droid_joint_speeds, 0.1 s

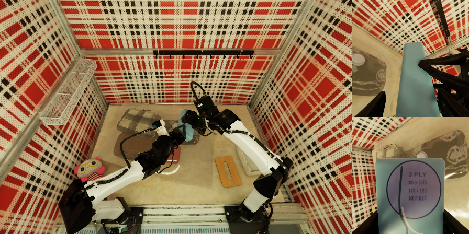R joints 37 98 106 -56 -2 58, 358 -24 289, 49 43 -76, -18 -80 -57, 76. L joints -50 73 50 12 -24 -60, 321 27 285, 88 -44 -18, -12 -57 81, 69. Camera -107 53 912, 63 -2 -78, -1 -100 1

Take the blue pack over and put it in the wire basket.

[0.00, 0.00, 0.00, 0.00, 0.00, 0.00, 0.30, 0.01, 0.00, 0.02, -0.03, 0.01, -0.04, 0.43]
